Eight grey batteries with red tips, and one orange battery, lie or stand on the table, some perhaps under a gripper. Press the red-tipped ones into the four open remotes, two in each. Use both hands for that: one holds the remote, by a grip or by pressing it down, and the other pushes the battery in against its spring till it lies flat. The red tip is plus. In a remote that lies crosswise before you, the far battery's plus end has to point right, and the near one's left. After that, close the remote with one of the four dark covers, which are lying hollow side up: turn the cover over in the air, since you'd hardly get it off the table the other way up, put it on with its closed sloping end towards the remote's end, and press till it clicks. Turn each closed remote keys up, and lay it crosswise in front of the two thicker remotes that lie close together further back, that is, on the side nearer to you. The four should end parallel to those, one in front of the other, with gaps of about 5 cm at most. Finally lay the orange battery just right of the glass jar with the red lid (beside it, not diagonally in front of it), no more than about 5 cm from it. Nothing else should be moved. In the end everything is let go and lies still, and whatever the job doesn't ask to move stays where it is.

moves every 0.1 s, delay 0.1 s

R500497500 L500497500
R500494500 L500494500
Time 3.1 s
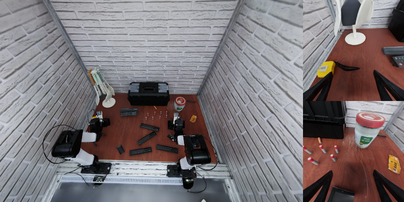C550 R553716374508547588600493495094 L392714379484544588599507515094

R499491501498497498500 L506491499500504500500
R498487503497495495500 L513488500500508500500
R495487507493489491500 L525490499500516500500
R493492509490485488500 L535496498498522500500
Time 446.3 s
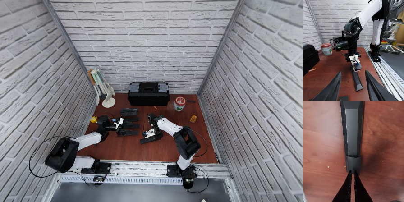C550 R512722337496600499478500598006 L467680338600504498498497400056

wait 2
R497501500
R495503499
R495503499
R497503500
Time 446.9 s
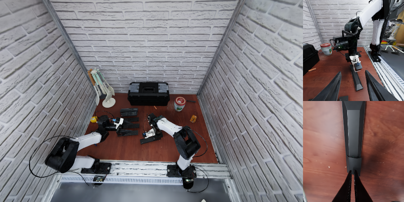C550 R512722336496600498477501597006 L467680338600504498498497400056

R498503502
R498503502
R498506503
R498509503
R498512502
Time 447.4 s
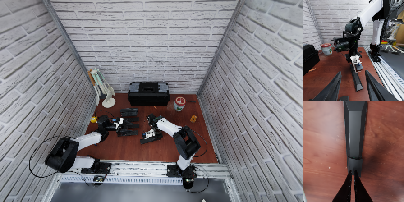C550 R512723336496600498476501597006 L467680338600504498498497400056

R498514502
R498512503
R498510504
R497508504
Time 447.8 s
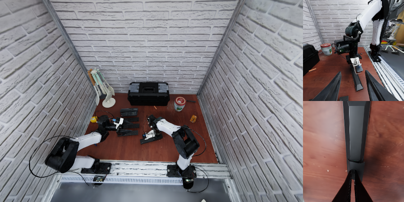C550 R512726336497600498476501597006 L467680338600504498498497400056

R498509503
R504514496497501498500
R509519489494501495500
R515526482490501492500
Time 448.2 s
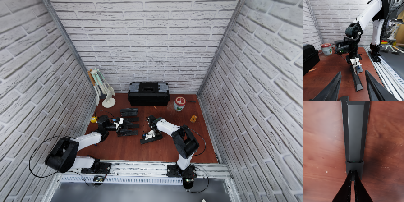C550 R512727336497600498476501597006 L467680338600504498498497400056

R520532476488501489500
R519528477489501490500
R519528477489501490500
R512519485492501494500
R505510493496501497500
R501502499498501499500
R496494505501501502500
R497489505
R497483504
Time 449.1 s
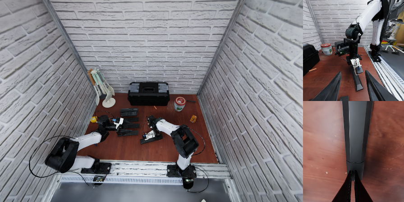C550 R512728335498600497476502597006 L467680338600504498498497400056

R497480505501501502540
R497478504502501502540
R497481504502501502535
R498485503502501502514
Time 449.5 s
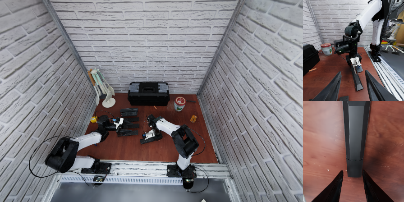C550 R512725336498600497477503597048 L467680338600504498498497400056

R497488504502501502508
R497490504
R497490505502501502500
R497490505502501502500
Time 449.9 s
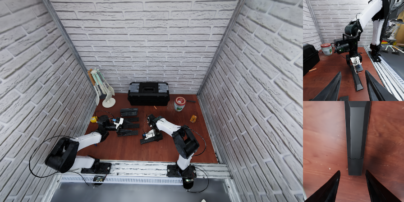C550 R512724335498600497477503597059 L467680338600504498498497400056

R497491505502501502500
R498493503
R499497501
hold
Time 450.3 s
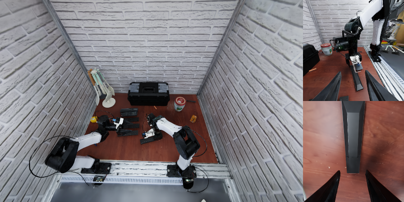C550 R511722337497600499477501597059 L467680338600504498498497400056

hold
hold
R495503499
R490505498
R486510498
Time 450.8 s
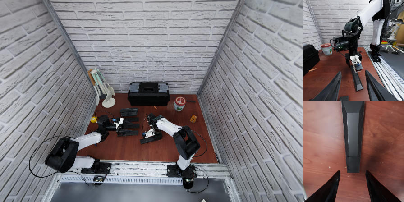C550 R511722336497600499478501597059 L467680338600504498498497400056

R483515498
R487517500
R491517501
R495518501
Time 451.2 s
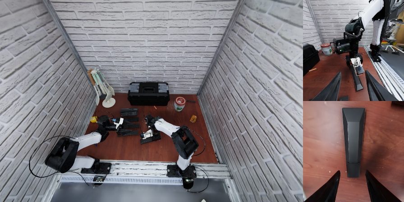C550 R508723336496600499477500597059 L467680338600504498498497400056

R496521500
R498521498
R499522496
R500522495
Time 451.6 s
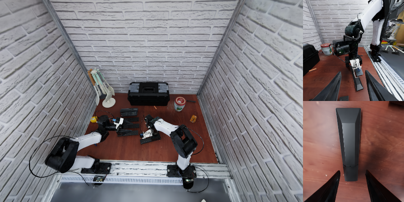C550 R507725337495600500478499598059 L467680338600504498498497400056

R500520495
R500519495
R500518495
R500517495
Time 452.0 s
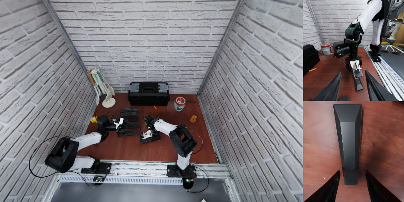C550 R507728337495600501478498598059 L467680338600504498498497400056

R501518494
R501516494
R501515494
R501514494
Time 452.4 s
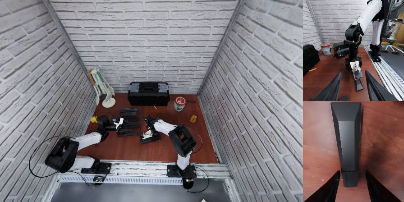C550 R506729337495600501478498598059 L467680338600504498498497400056

R501514494
R501514493497500499470
R501511494498500499470
R500506497499500500484
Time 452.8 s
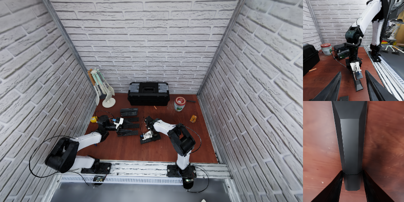C550 R507731336496600499478500598043 L467680338600504498498497400056

R500501498499500500490
R500501498499500500490
R500501498499500500490
R500499498
R500496498
R500496498
R500496498
R500496498
R500496498
R500496498
R499496499
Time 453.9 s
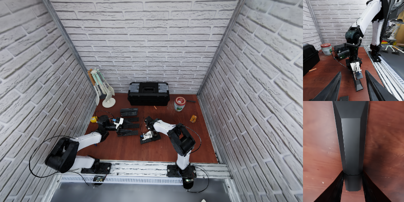C550 R507731336496600499478500598040 L467680338600504498498497400056

R499496500
R498497502
R498497504
R498497504
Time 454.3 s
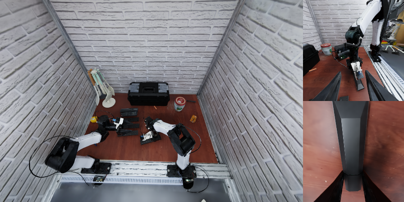C550 R507731335497600497478503598040 L467680338600504498498497400056

R498498504
R499498503
R499498503
R499498503
R499498503
R499496503
R499494502
R499486502
R500480501
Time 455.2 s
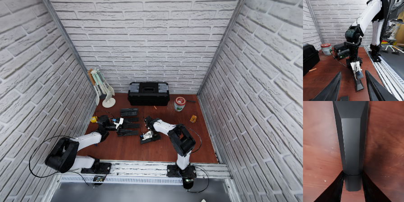C550 R507729336496600498478501598040 L467679338600504498498497400056

R500469498500501503490
R500462495499501505490
R499464492498503512490
R496470490496504518490
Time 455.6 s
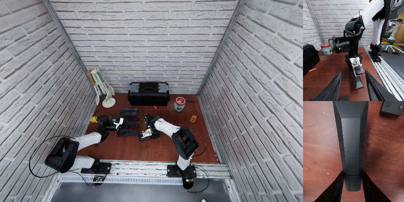C550 R505720337491600502478496598040 L467679338600504498498497400056

R495478490495505523490
R493484488495505525490
R489486488495504527490
R485483491496504528490
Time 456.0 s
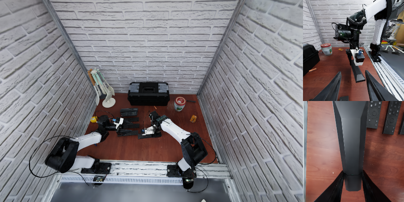C550 R504710335470595502485493599040 L467679338600504498498497400056

R483480494497504530490
R482479495498504531490
R482479495498504531490
R481477495498504532490
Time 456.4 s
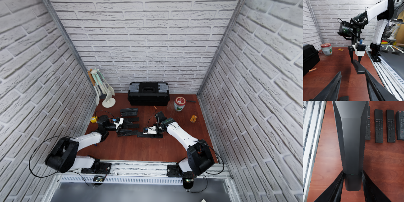C550 R502705333447584503492492599040 L467679338600504498498497400056

R481475497498504532490
R481474498499505533490
R481472499499505533490 L501493497499503499514
R482471499500504533490 L502486494499506499514
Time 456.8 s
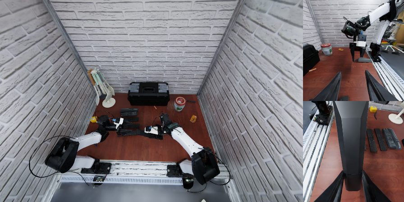C550 R498699331426567506501492600040 L467679338600504498498497400059

R483469501500504532490 L505473488499512498508
R484468502501504532490 L507464482499517498500
R487473503501502525490 L506472482497516499500
R488471503502503526490 L510482480494514500500
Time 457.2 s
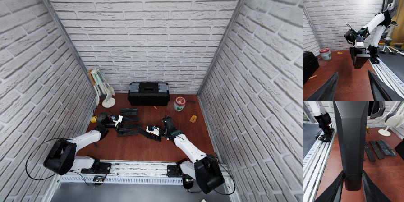C550 R494694329411545510509496599040 L468670337600501491491503400069

R488468503503503528490 L515492480492512501500
R488467500503504530490 L515497484493509501500
R488461501504505532490 L513498490495506501500
R486455501506505533490 L508502496495503501500
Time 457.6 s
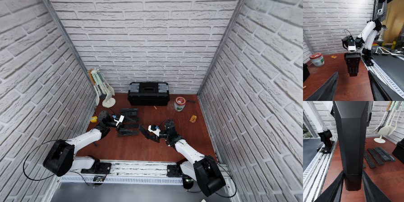C550 R492690329404524515516502599040 L472665333598500480480501402069

R486455501506505533490 L505503498496501501500
R491462502507505526490 L503503500496501501500
R491464504507506521490 L503503500497500501500
R491467505508506516490 L503503500497501501500
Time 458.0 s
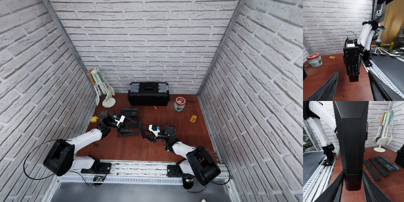C550 R486683328401500517517507598040 L472665332598500478478500402069

R491474506507505512490 L502504500497501501500
R492482508505505509490 L502503500
R494485510504506508490 L501502500
R493486509504506507490
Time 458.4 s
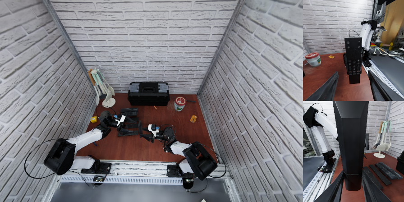C550 R483679328402494517517506598040 L473666332598500478478497403069

R493487509504505506490
R493488509504505505490
R495490510504505504490
R498491508504505504490
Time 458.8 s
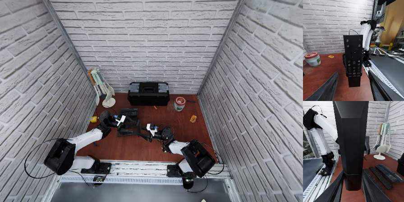C550 R481677328402491518517506598040 L473666332597500478478497403069

R500493508503505503490
R501494507503504503490
R501494507503504503490
R501494506503504503490
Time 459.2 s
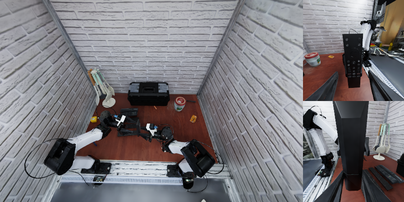C550 R480677329402491519518505598040 L473666332597500478478497403069

R501494505503503503490
R500494504503502502490
R500496502502501502490
R500497501
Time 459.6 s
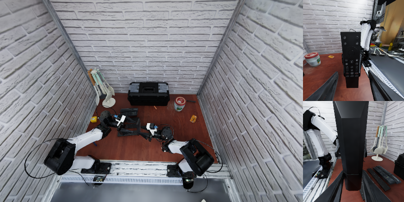C550 R480676330403488521521504598040 L473666332597500478478497403069

hold
hold
R500502499
R500502499
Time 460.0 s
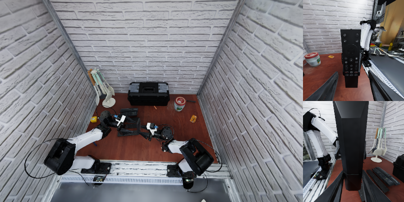C550 R480675331403487522521503598040 L473666332597500478478497403069

R500502499
R500502499
R500502499
R500502499
R500502499
R500502499 L506499500
R500502499 L511498500
R500502499 L513497500
R500502500 L511498501501499500500
R500502500 L509498502
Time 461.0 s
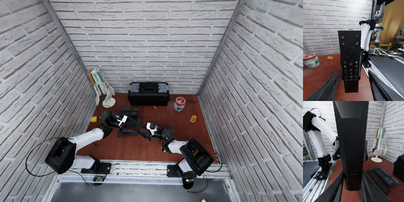C550 R480675330403487521521503598040 L477665331597500476476497403069

L509499502
R500502500 L507500502
R500502500 L507501502
L506502501
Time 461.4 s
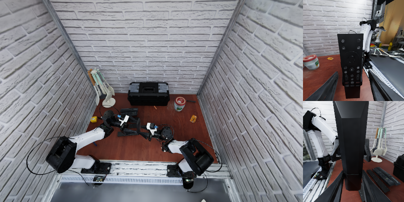C550 R480675330403487521521503598040 L479664331597500476476498403070

L505502501
L503502501
L501501502
hold
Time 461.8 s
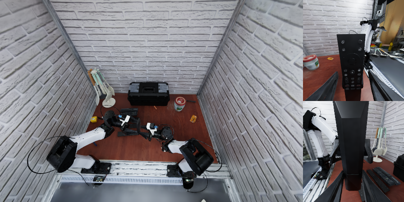C550 R480675331403487521521503598040 L480665331597500477477498403070

L500501501500499501460
L500501500500499501460
L500501500500500500478
L500501499500500500490
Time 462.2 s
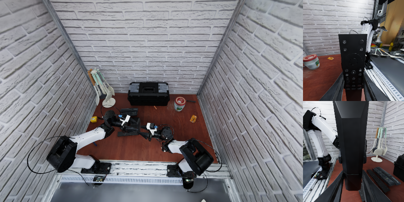C550 R480675330403487521521503598040 L480665332597500477477498403041

L500501499500500500490
L500501499500500500490
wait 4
R501500500500500500526
R501501500500500499526
R500500500500500499518
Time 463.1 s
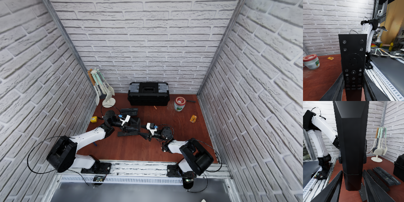C550 R480675330403487521521503598056 L480665331597501477477498403041

hold
hold
hold
R509498498 L491499502
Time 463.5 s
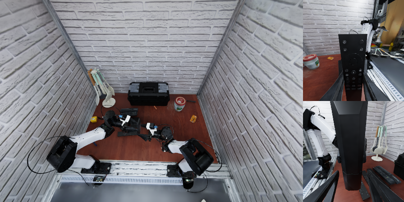C550 R480676331403489521521505598065 L480665331597501477477497403041

R517499496 L483499504
R526506503500502499500 L475503505501500503490
R531512512498505497500 L469506504502500507490
R523510511499503498500 L476505498502502506490
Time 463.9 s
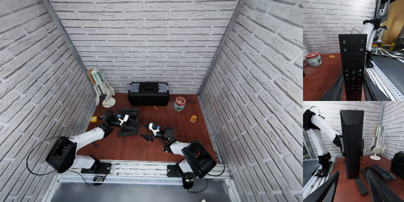C550 R486677331404490524524504597065 L476667334598503480480496402040

R516511517498504497500 L484507495501502509490
R511514523497505495500 L490512493500502512490
R511519534495508493500 L491515495500501514490
R508516531496507494500 L491512496501500512490
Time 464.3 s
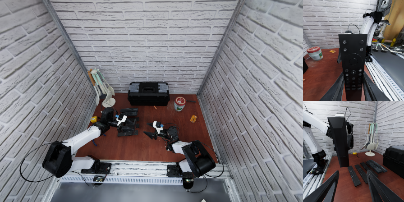C550 R492681337405494531531506595065 L472670334597512481481496402040

R508516533496508494463 L490516496500499513490
R510519536495509493463 L490518497499498514490
R512521543495511492479 L490518498500498516490
R510518537496510493500 L492514499500499513490
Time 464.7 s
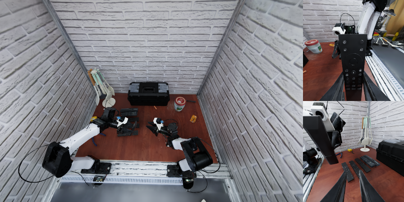C550 R494686347408501539539509592028 L470675333595526482483495402041

R511519537496510493500 L492515499499499513490
R512521538495511492500 L492516498499498514490
R514522545495513491500 L492516499499498515490
R512519537496511493500 L493511500500498512490
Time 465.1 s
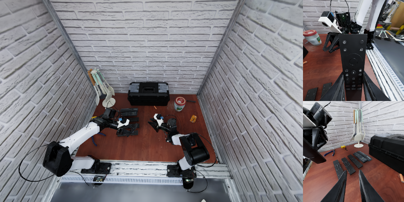C550 R497691358412509547548510587028 L468681333591540485487494401041

R513520537496511493500 L494511500500499512490
R514522539495512492500 L494513498500499513490
R515523545495513491500 L494514498500499515490
R513519537496511493500 L495510499499499512490
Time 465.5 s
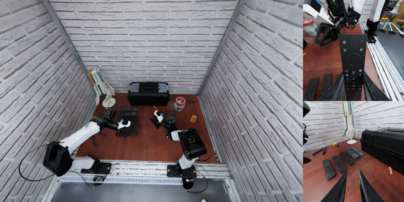C550 R500696368419518555558511581028 L466686333585552488490493401041

R514521536495511492500 L495511500499498513490
R515523538495511492500 L494512500499498513490
R516523545495513491500 L494514499499498515490
R514520537495511493500 L495510499499498512490
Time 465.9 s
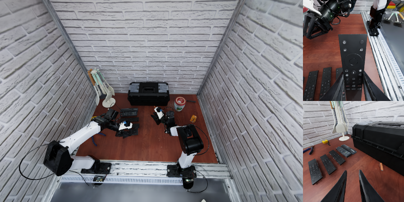C550 R503701379426526562566510574028 L464691332577564490493493401041

R515522535495511492500 L494510500499498513490
R516523537495511492500 L493512500499497513490
R518525544494513491500 L493514500499497515490
R516522535495511492500 L494511500498497512490
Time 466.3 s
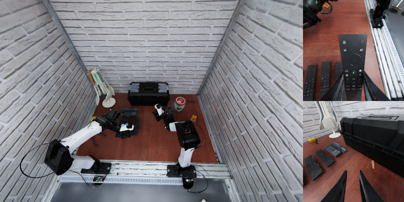C550 R506706390435534568574508567028 L463696332567574492495494400041

R516523534495511492500 L494511500498496513490
R516525536494511492500 L494512501498495514490
R517527543494512492500 L494513500499495515490
R515524534495510493500 L494510501498495512490
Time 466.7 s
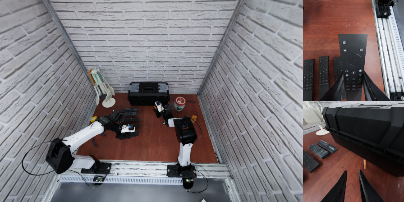C550 R509711401445541573581506558028 L461701331556582494497494400041

R512529530495509493500 L491514501499494516490
R508534529496508494500 L489519501499493520490
R505528524497506495500 L492515500499495516490
R503524516498504497500 L490517501499494519490
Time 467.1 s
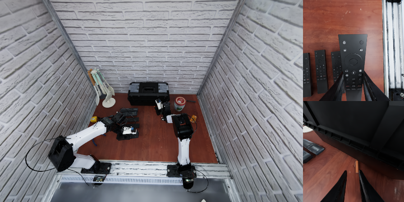C550 R512719410454547575586504551028 L459707331543590496500495400041

R501517510 L488519502500493521490
R499509510 L488527501500492524490
R499506509 L486530500500492524490
R499503508 L487522502501492518490
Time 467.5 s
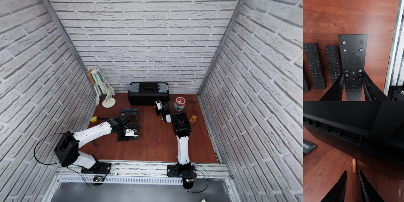C550 R513724412456550575587503549028 L457715331524597497503497400041

R499501508 L490518502501493512490
R499502507 L492515502500494508490
R499503507 L494518500499496506490
R499502505 L494519497498497505490
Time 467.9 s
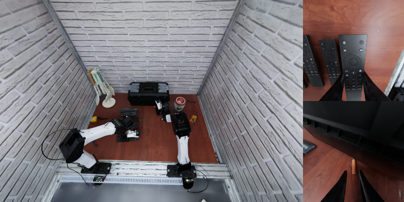C550 R513724413457550575587503548028 L455721332512599500508499400041

R500500504 L495516496498497504490
R499498502 L497512497498497503490
R499497502 L498511497498497503490
L497512496498497503490
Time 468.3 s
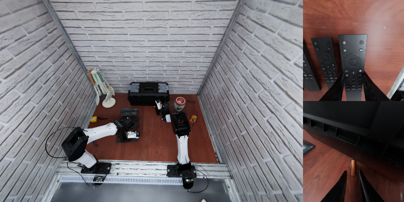C550 R513724414457549576588503548028 L455725332510600501508500400041

L496513495497498502490
L496511495497498502490
L497508496497498502490
L497505496497498502490
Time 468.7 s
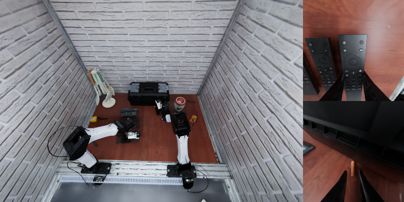C550 R513724414457549576588502548028 L455728332509600501508500400041

L496504496497498502490
L496504495497498502490
L496504495497498502490
L496504496497498502490
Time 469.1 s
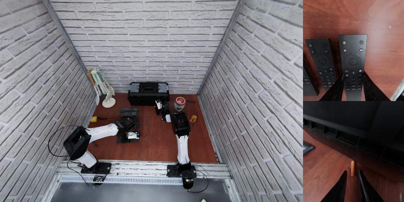C550 R513724414457549576588502548028 L455728332509600501509500400041

L497503496498498502490
L498501498
L498500498
L498500498
